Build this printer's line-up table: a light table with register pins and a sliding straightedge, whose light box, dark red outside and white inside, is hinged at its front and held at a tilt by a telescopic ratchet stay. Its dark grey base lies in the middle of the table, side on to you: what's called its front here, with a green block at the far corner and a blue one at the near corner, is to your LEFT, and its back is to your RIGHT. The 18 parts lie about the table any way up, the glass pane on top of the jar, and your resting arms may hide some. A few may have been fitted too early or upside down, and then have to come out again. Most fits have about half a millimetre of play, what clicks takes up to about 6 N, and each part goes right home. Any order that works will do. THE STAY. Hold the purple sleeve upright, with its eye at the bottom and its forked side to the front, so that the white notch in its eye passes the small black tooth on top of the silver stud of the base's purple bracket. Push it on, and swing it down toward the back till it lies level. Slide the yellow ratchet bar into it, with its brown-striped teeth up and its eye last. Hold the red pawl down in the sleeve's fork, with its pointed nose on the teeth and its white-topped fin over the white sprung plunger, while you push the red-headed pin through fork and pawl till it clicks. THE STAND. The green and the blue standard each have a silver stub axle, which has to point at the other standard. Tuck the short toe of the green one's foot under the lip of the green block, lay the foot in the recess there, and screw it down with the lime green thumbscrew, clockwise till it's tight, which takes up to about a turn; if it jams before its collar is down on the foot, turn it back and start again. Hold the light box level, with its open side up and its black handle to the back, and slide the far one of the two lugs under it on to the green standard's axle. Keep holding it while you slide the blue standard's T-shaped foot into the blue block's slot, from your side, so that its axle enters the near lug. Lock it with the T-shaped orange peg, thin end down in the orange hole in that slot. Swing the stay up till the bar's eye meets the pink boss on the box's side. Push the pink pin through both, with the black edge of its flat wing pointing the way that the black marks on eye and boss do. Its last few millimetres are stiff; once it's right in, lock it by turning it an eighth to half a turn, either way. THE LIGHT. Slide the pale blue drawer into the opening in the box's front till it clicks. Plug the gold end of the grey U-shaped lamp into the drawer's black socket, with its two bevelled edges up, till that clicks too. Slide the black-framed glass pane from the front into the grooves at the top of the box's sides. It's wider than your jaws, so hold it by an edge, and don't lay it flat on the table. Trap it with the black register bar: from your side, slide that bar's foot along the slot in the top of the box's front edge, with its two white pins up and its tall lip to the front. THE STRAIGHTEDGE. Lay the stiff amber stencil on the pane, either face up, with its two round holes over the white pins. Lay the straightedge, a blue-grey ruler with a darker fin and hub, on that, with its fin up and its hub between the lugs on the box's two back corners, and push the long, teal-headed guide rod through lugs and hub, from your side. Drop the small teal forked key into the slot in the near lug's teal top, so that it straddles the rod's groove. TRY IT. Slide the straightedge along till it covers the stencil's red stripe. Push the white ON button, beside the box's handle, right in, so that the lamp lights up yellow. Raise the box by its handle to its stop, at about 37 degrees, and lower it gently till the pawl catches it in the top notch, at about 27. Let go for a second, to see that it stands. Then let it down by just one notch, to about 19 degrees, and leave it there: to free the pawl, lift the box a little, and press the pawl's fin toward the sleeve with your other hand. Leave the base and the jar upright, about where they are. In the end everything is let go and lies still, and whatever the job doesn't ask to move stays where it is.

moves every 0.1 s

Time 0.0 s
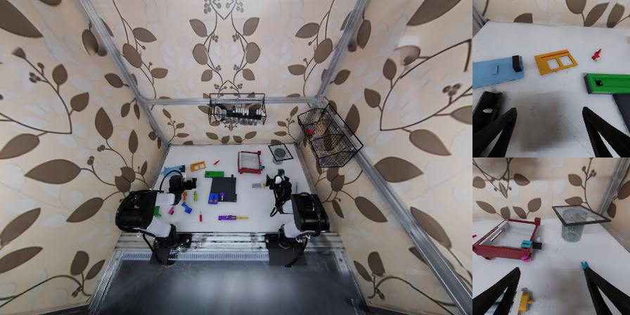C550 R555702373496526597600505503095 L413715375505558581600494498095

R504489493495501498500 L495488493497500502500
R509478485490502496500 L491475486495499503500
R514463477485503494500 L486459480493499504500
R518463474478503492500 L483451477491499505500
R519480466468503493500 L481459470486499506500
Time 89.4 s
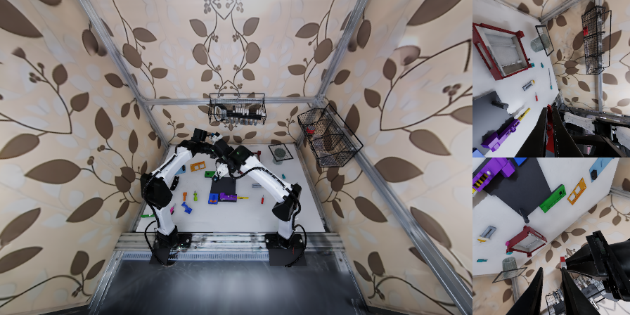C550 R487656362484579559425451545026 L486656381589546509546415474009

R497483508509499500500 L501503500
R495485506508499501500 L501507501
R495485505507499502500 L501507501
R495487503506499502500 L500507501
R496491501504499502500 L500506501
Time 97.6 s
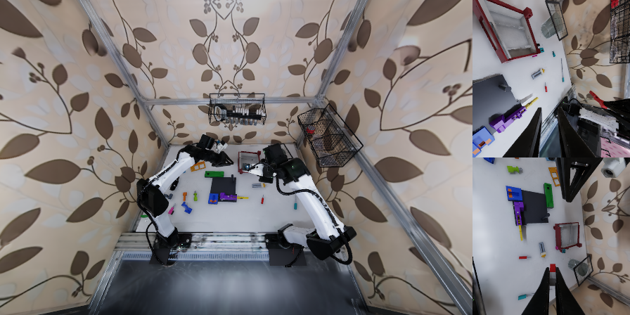C550 R524655342465582546518458589007 L492666364574567508566431471023

R537537475473505514493 L536565473513484533500
R531530476479503517493 L532558483520481530500
R526523478485502520493 L534555487525480526500
R523519480490502521493 L536557488528479524500
R521518482494502523493 L537561489531479520500
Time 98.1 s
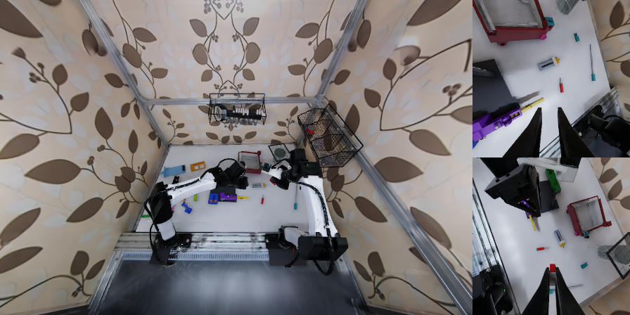C550 R542666338455583533540486591007 L512689345545584531587466464023

R519517484497503524493 L536563489533479518500
R518516486501505525493 L533556491534480513500
R518514487504507525493 L533547493536482508500
R518512489509509525493 L530536496535483503500
R518511490511511525493 L531527497534485499500
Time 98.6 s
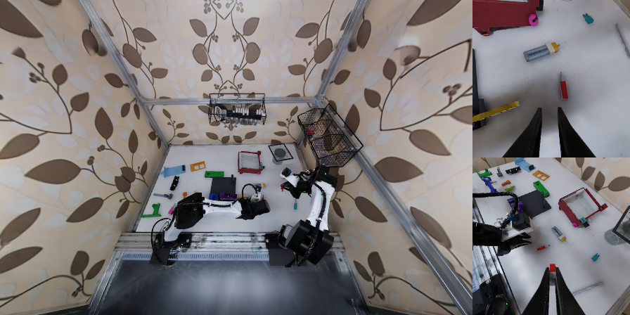C550 R557675334442568545560498580007 L528715332526573563594497465023

R506504493510506519493 L528517499531487495500
R495498496507500513493 L523513500528489494500
R487494498505496508493 L511504506520490495500
R488496497501496507493 L503498510514491496500
R489498496499497507493 L498493513509492497500
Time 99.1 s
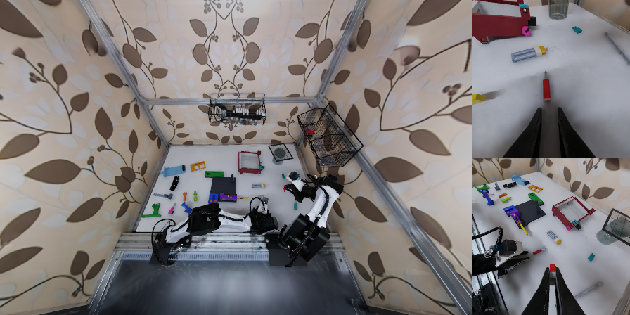C550 R560675334439559553563495577007 L536721328525556579595501469023

R489499496498498507493 L497494512507493498500
R491500496498499506493 L496498511505494499500
R493500497498499504493 L495500510504495500500
R496500498 L496503507503496500500
R498500499 L496504505502497501500
